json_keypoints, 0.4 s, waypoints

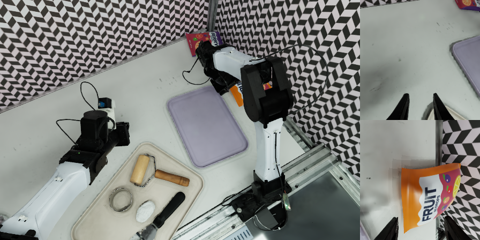R 387 -456 52, -5 -61 -79, -9 -79 61, 59. L 397 -6 111, 57 -49 -66, -49 -85 21, 32. Camera -3 -5 804, 42 -23 -88, -48 -87 -1
{"right": {"points": [393.1, -382.8, 146.9, 390.2, -424.7, 27.7, 383.4, -486.9, 75.9]}, "left": {"points": [328.3, 53.6, 190.4, 383.9, -27.5, 116.9, 409.3, 16.1, 106.1]}}

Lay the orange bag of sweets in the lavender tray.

{"right": {"points": [392.4, -382.6, 132.4, 388.6, -423.4, 12.7, 381.7, -486.8, 61.4]}, "left": {"points": [328.3, 53.6, 190.4, 383.5, -28.1, 117.0, 409.6, 16.7, 106.0]}}
